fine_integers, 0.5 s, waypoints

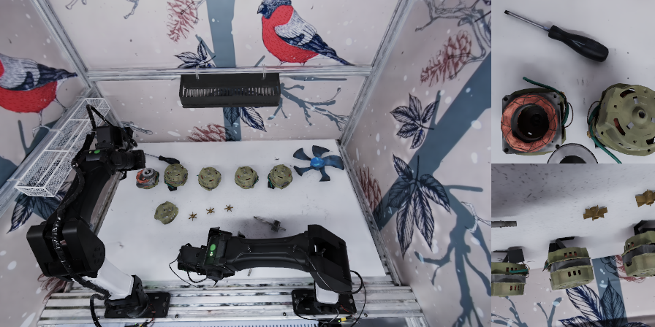R 181 4 161, 76 -8 -64, 21 97 13, 64. L 436 340 236, 63 0 -78, 7 -100 6, 8. Camera -121 -56 880, 64 0 -77, -2 -100 -1
18119,366,16108,3065,22462,362,6422,43599,33974,23560,29242,1391,10370,758

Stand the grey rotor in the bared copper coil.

18198,317,16116,3020,22509,246,6354,45478,38945,25160,28705,2637,12278,0
